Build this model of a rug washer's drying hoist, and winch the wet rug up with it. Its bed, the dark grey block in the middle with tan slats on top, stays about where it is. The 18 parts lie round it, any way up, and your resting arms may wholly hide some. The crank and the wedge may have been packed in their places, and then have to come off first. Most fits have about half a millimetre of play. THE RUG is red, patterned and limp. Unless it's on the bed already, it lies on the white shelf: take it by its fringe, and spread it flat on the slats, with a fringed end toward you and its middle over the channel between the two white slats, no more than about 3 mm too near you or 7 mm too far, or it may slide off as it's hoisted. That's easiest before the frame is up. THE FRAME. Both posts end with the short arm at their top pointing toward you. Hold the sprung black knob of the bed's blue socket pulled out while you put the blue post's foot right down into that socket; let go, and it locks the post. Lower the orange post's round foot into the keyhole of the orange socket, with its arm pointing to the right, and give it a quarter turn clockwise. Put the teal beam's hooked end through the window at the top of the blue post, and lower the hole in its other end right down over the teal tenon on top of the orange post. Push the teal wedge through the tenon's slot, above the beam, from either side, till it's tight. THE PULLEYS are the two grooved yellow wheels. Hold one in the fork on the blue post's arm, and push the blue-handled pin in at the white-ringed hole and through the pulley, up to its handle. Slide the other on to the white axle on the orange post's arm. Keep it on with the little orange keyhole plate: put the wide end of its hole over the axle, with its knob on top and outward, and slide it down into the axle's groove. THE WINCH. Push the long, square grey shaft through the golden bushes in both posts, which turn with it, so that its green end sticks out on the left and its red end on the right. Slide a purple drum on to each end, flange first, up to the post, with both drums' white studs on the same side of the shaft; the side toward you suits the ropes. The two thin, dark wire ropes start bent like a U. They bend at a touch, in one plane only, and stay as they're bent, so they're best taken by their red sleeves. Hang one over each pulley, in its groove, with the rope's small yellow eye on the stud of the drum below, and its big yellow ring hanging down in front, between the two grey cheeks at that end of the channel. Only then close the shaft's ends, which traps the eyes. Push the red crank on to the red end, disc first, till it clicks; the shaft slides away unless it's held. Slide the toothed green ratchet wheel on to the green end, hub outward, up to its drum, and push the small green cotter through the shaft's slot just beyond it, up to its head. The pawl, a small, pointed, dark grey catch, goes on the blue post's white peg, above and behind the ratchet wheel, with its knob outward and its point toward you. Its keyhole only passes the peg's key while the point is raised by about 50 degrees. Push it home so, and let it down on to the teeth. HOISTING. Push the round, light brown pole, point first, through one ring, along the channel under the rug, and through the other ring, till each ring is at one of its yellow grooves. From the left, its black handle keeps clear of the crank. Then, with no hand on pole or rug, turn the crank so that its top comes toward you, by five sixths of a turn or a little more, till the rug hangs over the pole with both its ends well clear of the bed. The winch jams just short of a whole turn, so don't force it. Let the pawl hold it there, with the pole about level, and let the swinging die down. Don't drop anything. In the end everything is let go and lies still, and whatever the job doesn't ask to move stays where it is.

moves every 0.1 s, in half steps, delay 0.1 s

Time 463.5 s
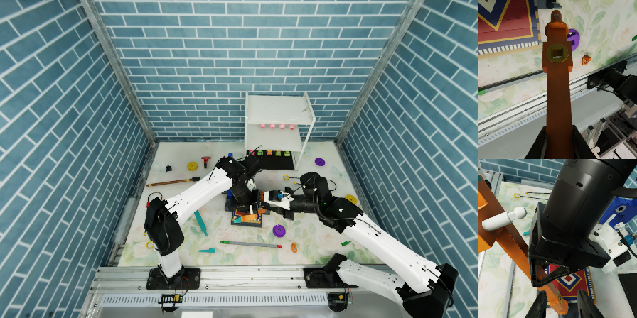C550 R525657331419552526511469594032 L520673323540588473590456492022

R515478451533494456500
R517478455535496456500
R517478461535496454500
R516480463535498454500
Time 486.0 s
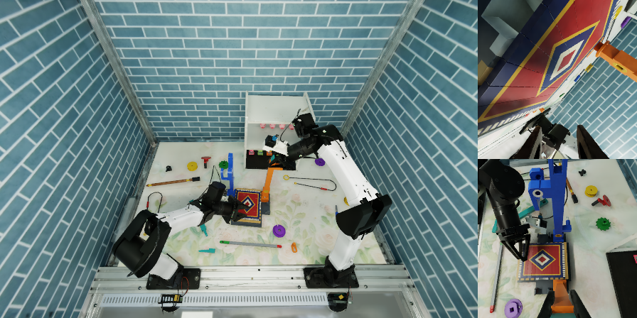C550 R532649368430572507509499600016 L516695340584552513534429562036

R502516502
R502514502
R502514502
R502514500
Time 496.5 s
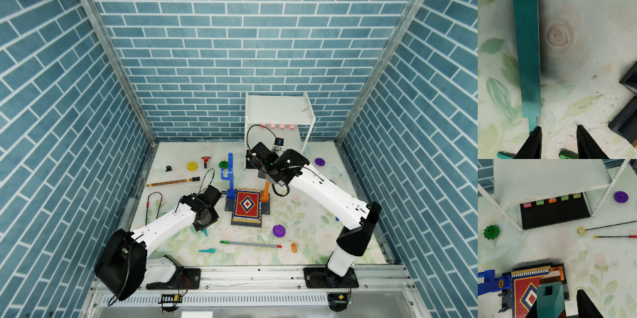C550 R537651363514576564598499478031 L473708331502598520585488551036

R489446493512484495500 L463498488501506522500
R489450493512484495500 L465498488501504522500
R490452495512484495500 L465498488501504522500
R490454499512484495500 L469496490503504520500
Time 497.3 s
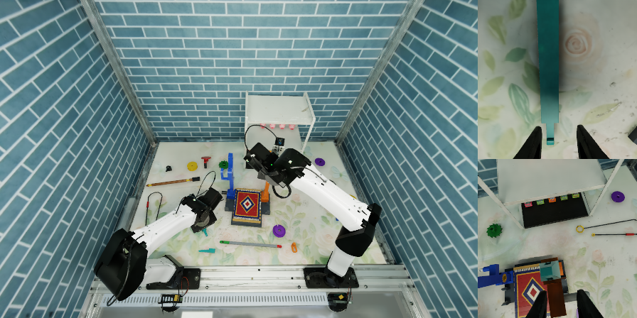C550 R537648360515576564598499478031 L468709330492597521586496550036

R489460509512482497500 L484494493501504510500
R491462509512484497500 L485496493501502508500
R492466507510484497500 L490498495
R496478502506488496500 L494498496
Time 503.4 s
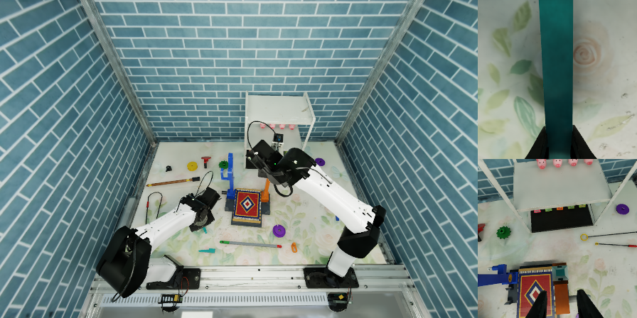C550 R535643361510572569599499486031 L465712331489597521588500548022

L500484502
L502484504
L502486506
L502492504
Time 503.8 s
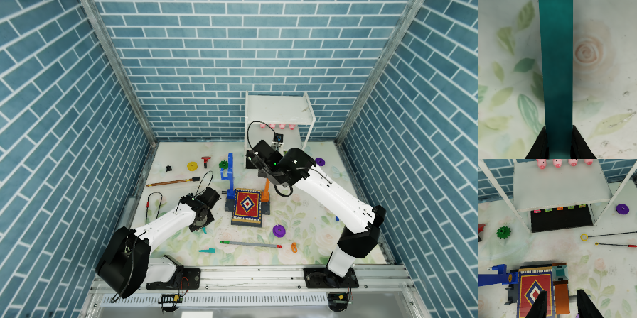C550 R535643361510572569599499486031 L464711331489597520588500548022

L500496502
hold
hold
L504492504502516504490
L506484506503530508490
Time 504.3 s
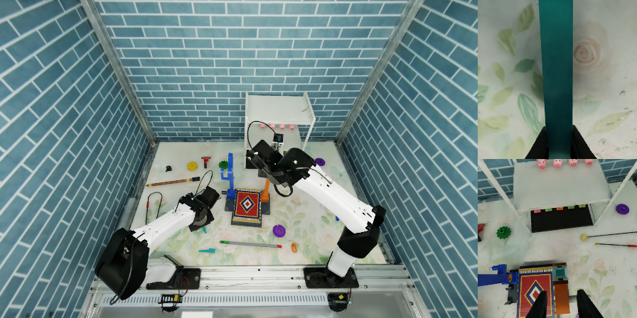C550 R535643361510572569599499486031 L464710331489597521588500548022

L509476507503544510490
L511474507503552514490
L508474505501554516490
L508476505501556516490
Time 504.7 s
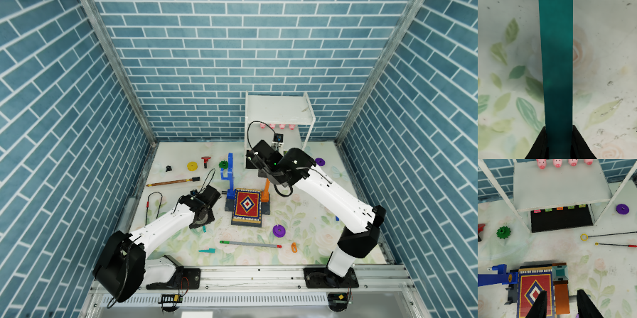C550 R535643361510572569599499486031 L466707331490597524595502531022

L506476506499556516490
L506476506501556516490
L508474505501558518490
L508474505501558516490
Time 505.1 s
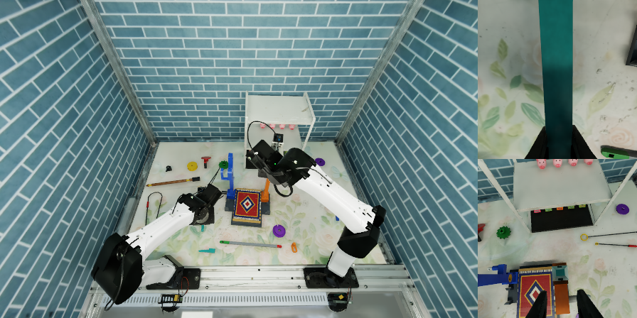C550 R535643361510572569599499486031 L467703331491596526600508505022

L511472507503558516490
L511472507503556516490
L515472509505558516490
L515470509505556516490
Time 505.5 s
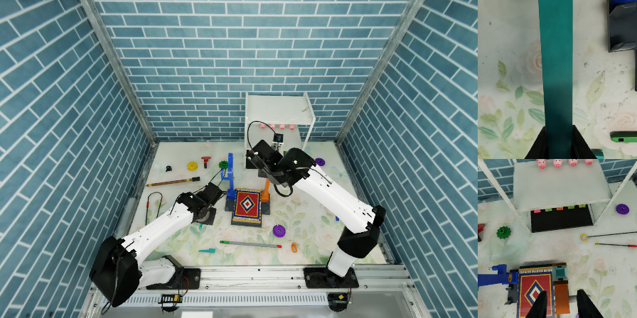C550 R535643361510572569599499486031 L468699331492595529597514478022

L517470511507556516490
L519466513509556515490
L521466513511556515490
L523464514513554513490
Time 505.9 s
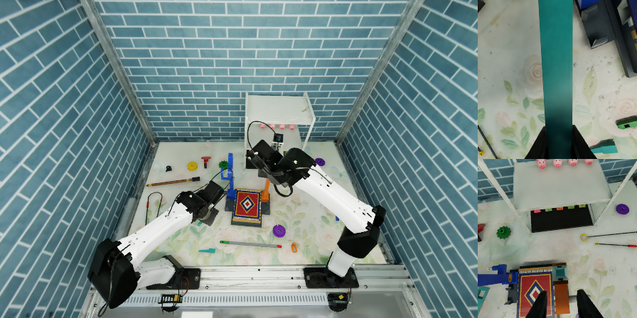C550 R535643361510572569599499486031 L469695332495594533586521454022

L527462514515554513490
L529458516517552511490
L531456518519552511490
L534454522521552509490
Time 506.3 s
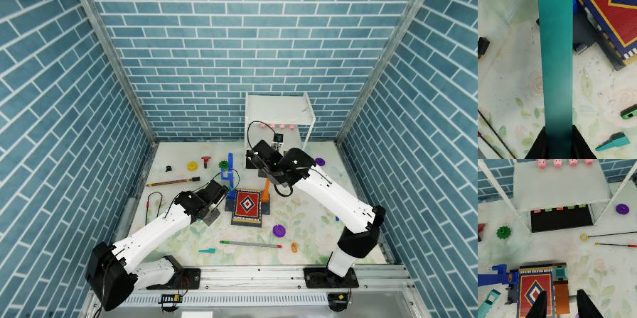C550 R535643361510572569599499486031 L472689334499592539571529435022

L540452523523552509490
L544448527526552506490
L550442531530550504490
L554438532534550502490
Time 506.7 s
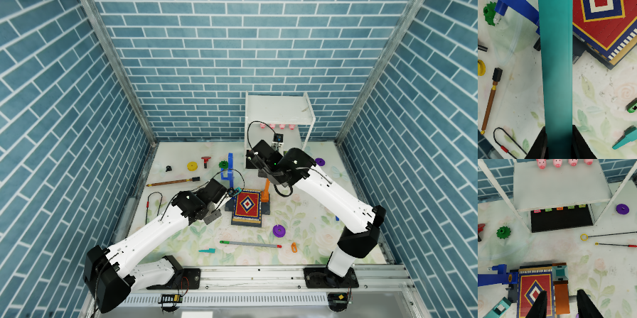C550 R535643361510572569599499486031 L475683336505589546551537423022

L558434534536548502490
L560432534538548501490
L561430536540546501490
L561428538540544501490
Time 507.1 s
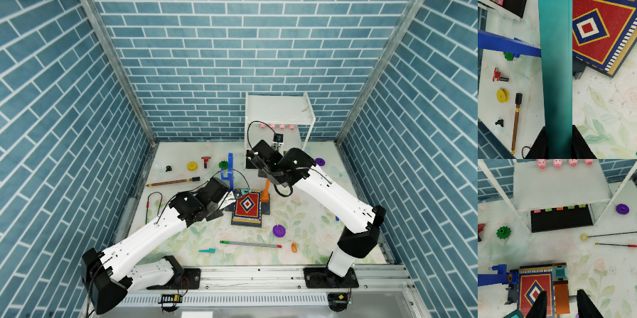C550 R535643361510572569599499486031 L481676339514582555531549418022

L563426538542542501490
L565422538544540503490
L567422538546540503490
L567420540548538503490
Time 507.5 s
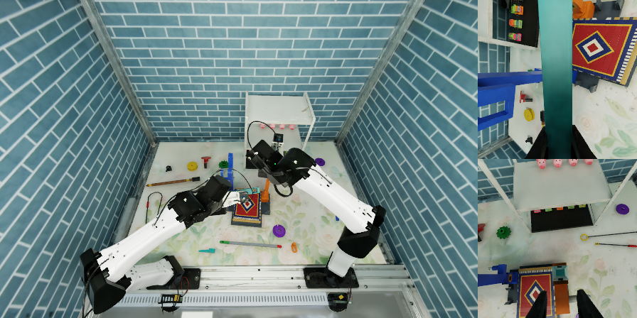C550 R535643361510572569599499486031 L487668343523574563511563423022

R521480491504500500500 L563424538546532503490
R541460481508502497500 L561426536544528503490
R556444474512502499500 L556432534540524501490
R572422475518502501500 L554436534540524501490
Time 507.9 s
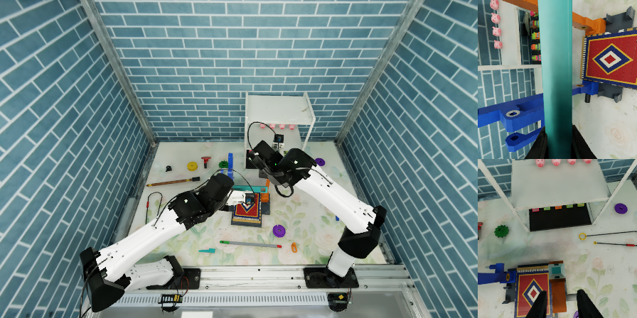C550 R537643360511572568599498486031 L493660347531563571496576435022

R585416480522504499500 L556436532540522501490
R583424486522504497500 L556438530538522501490
R584432494520506495500 L556436530538522501490
R584436498520506493500 L556432530540522501490
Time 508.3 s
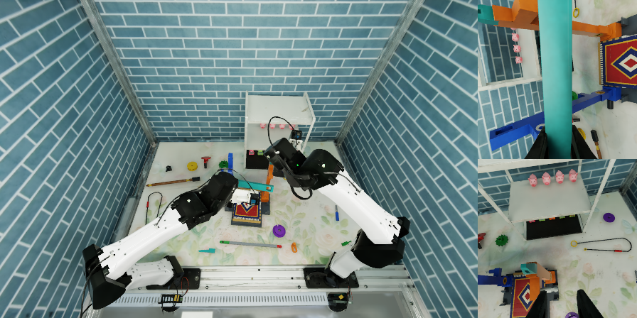C550 R547632357510566574599502485031 L498654351535555576485583447022

R580438501520504493500 L554430528540520499490
R558452498516502495500 L560424530544524499490
R532464500512500497500 L564416532548526501490
R512476503510500499500 L568414532550528501490
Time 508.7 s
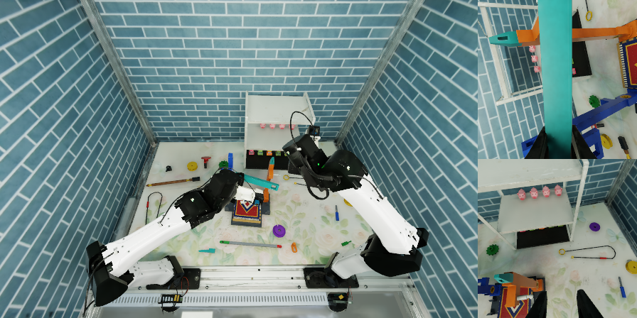C550 R558626356514562577599500483031 L504648355540545580475589462022

R506482506508502499500 L566416528546528501490
R504482506508502501500 L559422520542526497490
R506482506508502501500 L547436513532520494490
R504484506506502502500 L541442511528518494490
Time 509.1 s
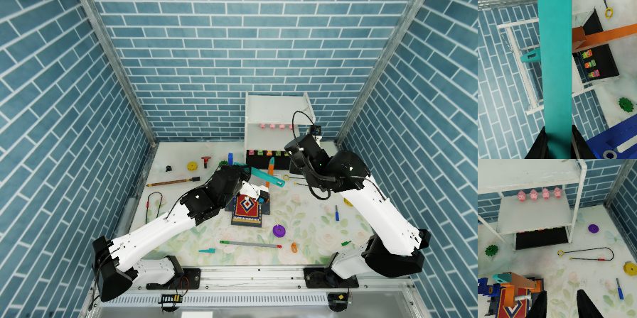C550 R558625356514561578599499483031 L510641359547534582467592481022

R504486504506502502500 L539446511526516492490
R504488502 L539448511524516492490
R502490500 L537452512522516493490
R502492498 L537452510522514493490
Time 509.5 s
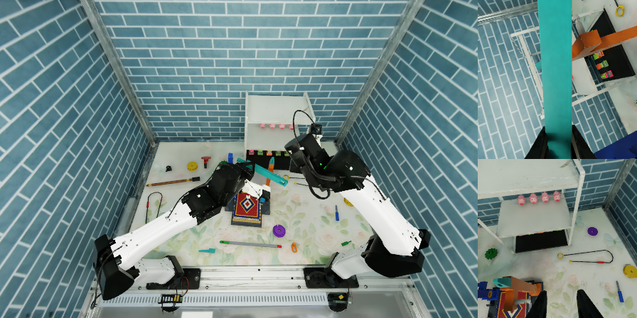C550 R558624357515559579598499483031 L513637360551529581463593490022

R502494498 L537452510521514491490
R502494498 L533454510521514491490
R502496498 L531458508517512491490
L524460506513510489490
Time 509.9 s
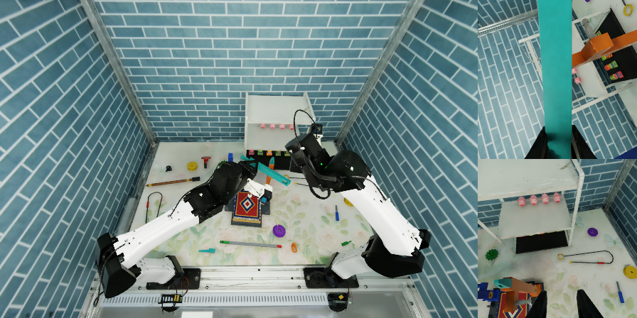C550 R558623357515559579598499482031 L516635361554525580461592497022

L520464507511508487490
L518468507511506487490
L516470507509506487490
L516472507509504489490
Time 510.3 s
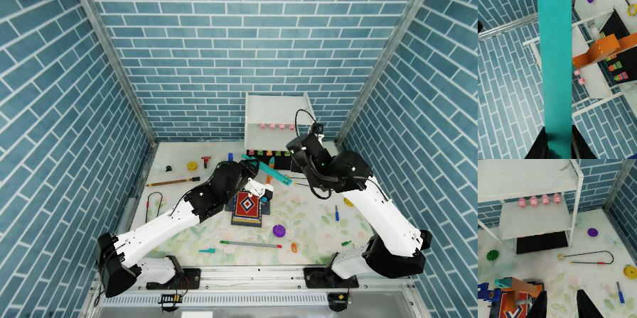C550 R559623357514559580598500482031 L517633361555524580462592499022

L515476507507504489490
L510478505507502491490
L504482502506502494490
L502486500
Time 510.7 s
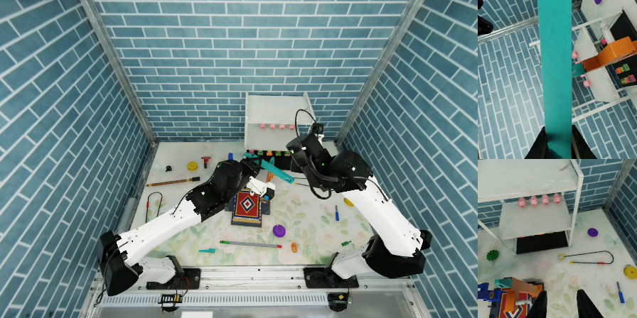C550 R559623357514559580598500482031 L519631362557520580465594502022

L500494500
hold
hold
hold
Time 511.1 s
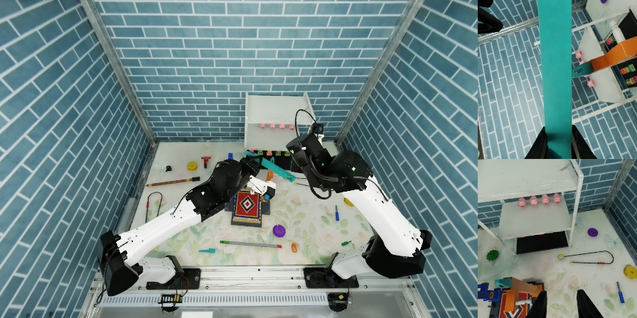C550 R559623357514559580598500482031 L519630362558517580466594504022

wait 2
R488504499498484500500
R476506498496468500500
R468508494494454500500
R458508495492446501500
R448510495492442501500
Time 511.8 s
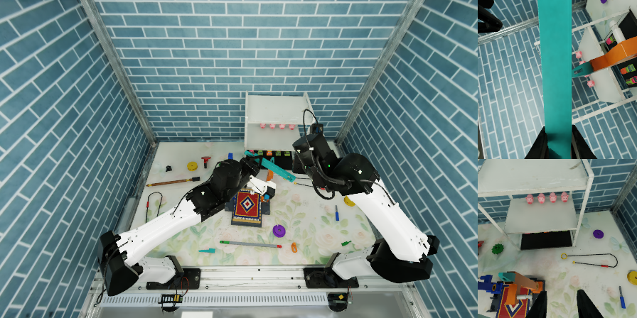C550 R558623356505560580600500494031 L519630362558517580466594504022

R442514496492438501500
R439516494492436501500
R439514494492436501500
R437510490492434503500
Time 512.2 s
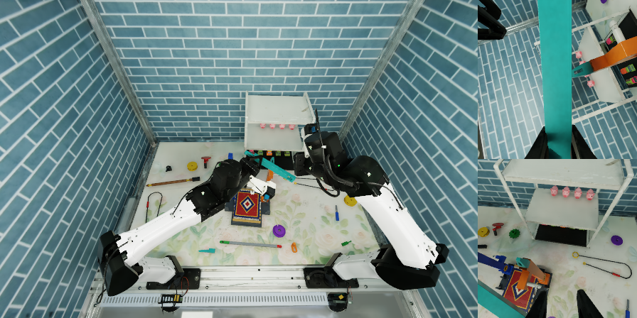C550 R554624356486563577598500518031 L519630362558517580466594504022

R437510488492434503500
R437512486492432503500
R437510486492432503500
R437510486492432503500
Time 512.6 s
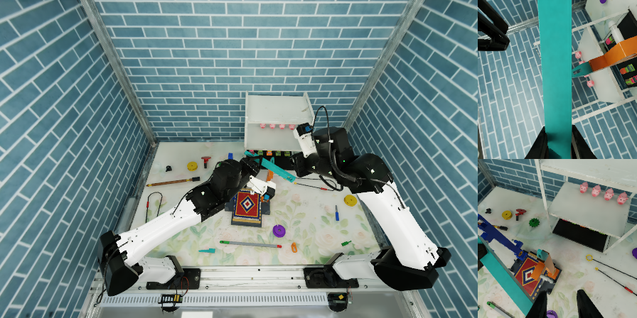C550 R549625356466565568590501543031 L519630362558518580466594504022

R435508486492432505500
R437508482492432505500
R440508478492432503500
R446510476492436503500
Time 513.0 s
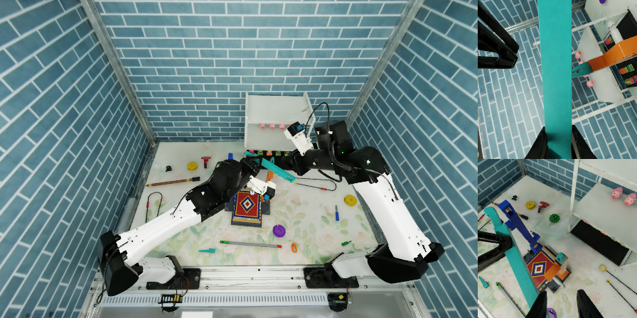C550 R543626357450567555575503566031 L519630362558518580466594504022

R452510473490442503500
R458512473490448503500
R462510472490452505500
R464512474488454505500
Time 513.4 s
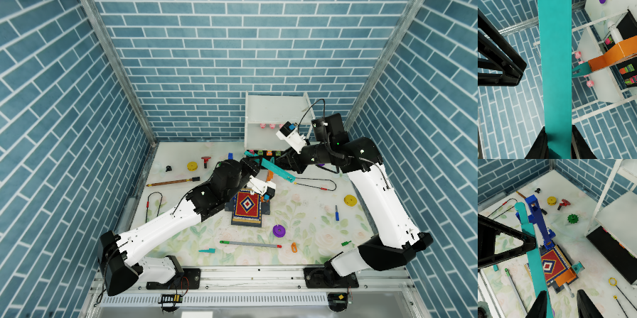C550 R538626357439568541558504581031 L519630362558518580466594504022

R466512474488456503500
R470510476488462503500
R476510476490472503500
R484510477490480505500
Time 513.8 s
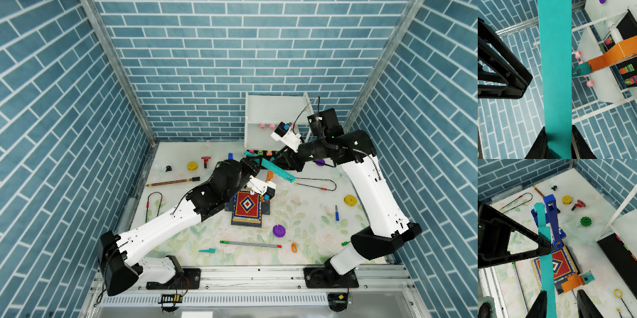C550 R534627356433568530544505589031 L519630362558518580466594504022

R489506479490486505500
R489506483490488505500
R489506485490490505500
R489504489492492505500
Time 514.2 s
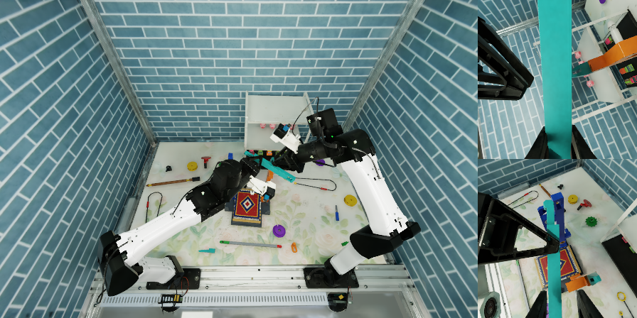C550 R533627355432568525540506591031 L519630362558518580466594504022

R492504495494496502500
R496502498
hold
hold
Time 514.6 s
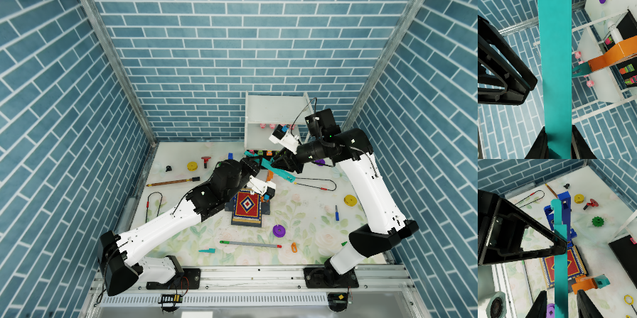C550 R532628354430568521538509592031 L519630362558518580466594504022

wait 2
R490510505
R480518505
R475524510
R475524510502504500500
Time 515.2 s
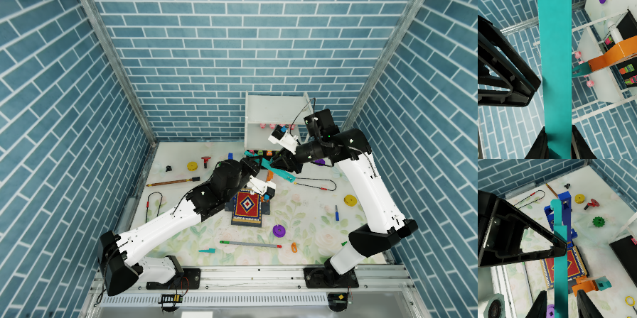C550 R531629354430568520537510592031 L519630362558518580466594504022

R479514511504506502500
R485510511506506502500
R487502509506506502500
R488500507508506501500
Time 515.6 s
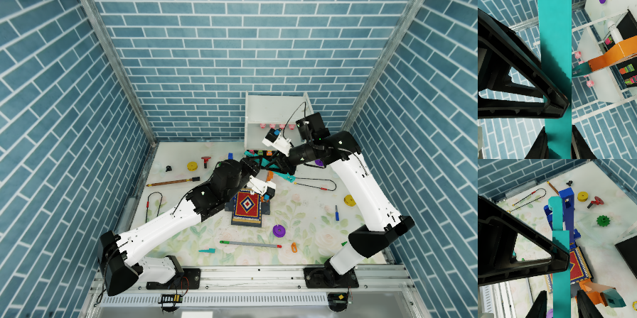C550 R528634355430569519537512592031 L519630362558518580466594504022

R486502505506504502500
R490504505506504500500
R496500504506506500500
R498498504506506500500
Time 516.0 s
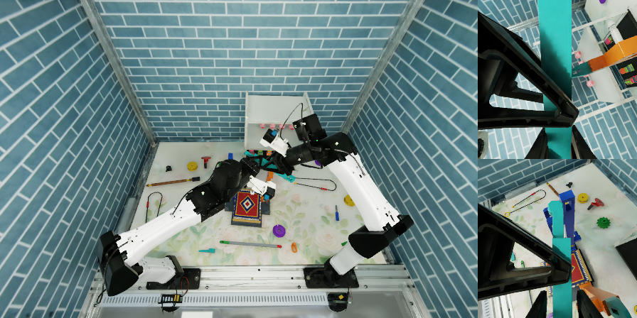C550 R526634356430568519537512592031 L519630362558518580466594504022

R500498502504504500500
R500496500506504500500
R500496500506504500500
R502496500
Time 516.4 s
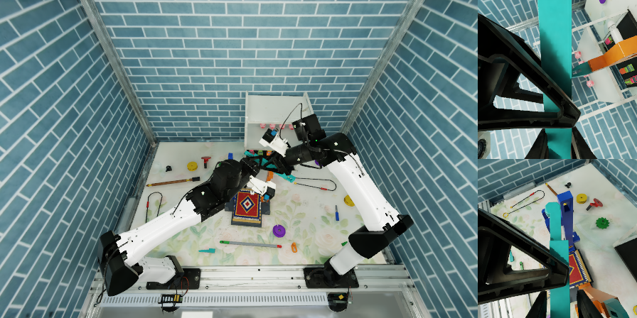C550 R526635356430568521538511592031 L519630362558518580466594504022

R502494500
R502496502
hold
hold
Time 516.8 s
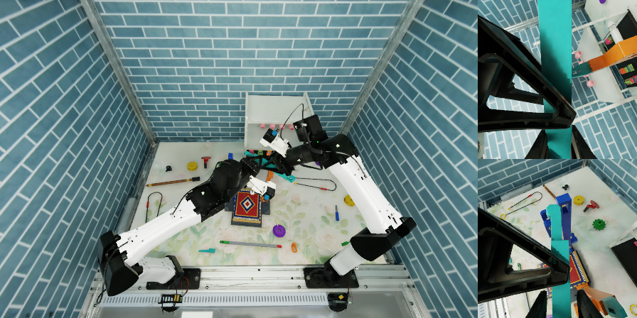C550 R526634356430568523539509592031 L519630362558518580466594504022

hold
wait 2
R498502498498500500470
R500502498498500500470
R500502500498500500488
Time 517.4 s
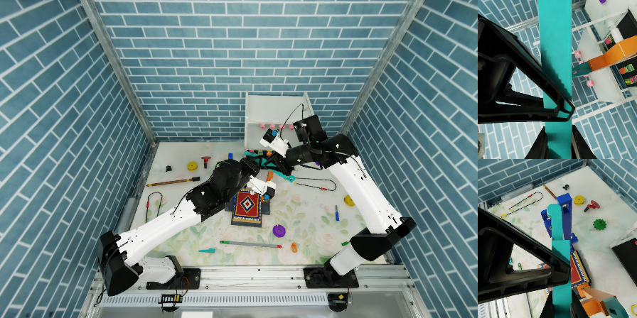C550 R526634356430568523539509592013 L519630362558518580466594504022

R500502500500500498488
R500502500500500498488
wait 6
L500500500500500500515
L500500500500500500514
L500500500500500500513
hold
